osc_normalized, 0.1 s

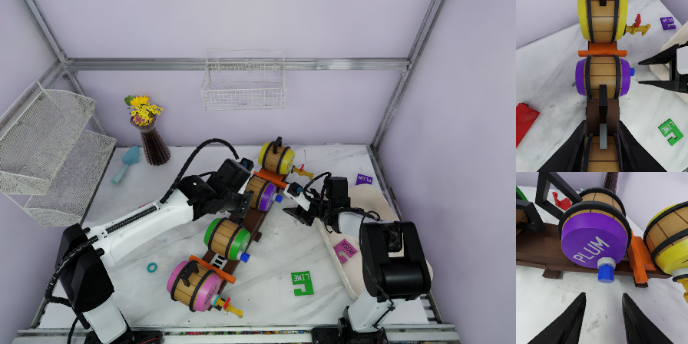R 384 -167 100, 49 72 -49, 87 -45 20, 45. L 339 -13 195, 53 -28 -80, -47 -88 -1, 41. Camera -126 -55 884, 64 -1 -77, -2 -100 0

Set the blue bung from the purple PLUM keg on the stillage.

[0.015, 0.016, -0.001, 0.000, 0.000, 0.000, 0.05, 0.015, -0.014, -0.027, 0.000, 0.000, 0.000, 0.16]
